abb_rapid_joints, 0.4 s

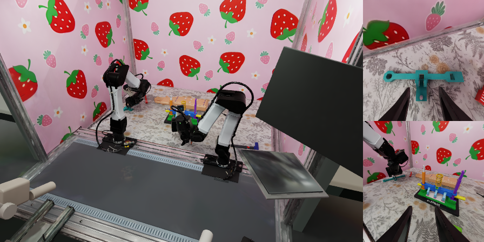R joints 96 81 16 53 65 11, 123 -16 154, 86 50 -9, 50 -86 0, 45. L joints -2 97 50 -23 -43 -65, 331 406 55, 27 67 -69, 94 -35 2, 53. Camera -871 -350 872, 78 25 -58, 30 -95 0
T_ROB_R: MoveAbsJ [96.4,80.5,15.8,52.6,65.1,10.6], vmax, fine, tool0;
T_ROB_R: g_MoveTo 44.8;
T_ROB_L: MoveAbsJ [-2.5,97.4,50.0,-23.1,-43.4,-64.6], vmax, fine, tool0;
T_ROB_L: g_MoveTo 53.2;

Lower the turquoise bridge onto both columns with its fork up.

T_ROB_R: g_MoveTo 45.1;
T_ROB_L: MoveAbsJ [0.0,99.5,47.8,-16.3,-41.7,-60.4], vmax, fine, tool0;
T_ROB_L: g_MoveTo 53.8;
